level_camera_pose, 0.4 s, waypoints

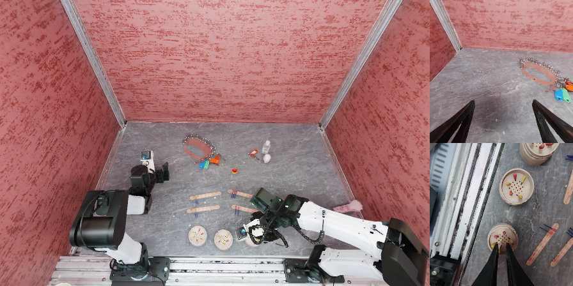R 156 808 229, -33 94 -7, -33 -5 94, 12. L -249 783 513, 3 37 93, 100 -7 0, 92. Camera 882, 1 77 63, 100 -1 0
R539702307467594493467495594012 L438696378503537593600493500092

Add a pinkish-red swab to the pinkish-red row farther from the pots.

R536702308463593495467492594014
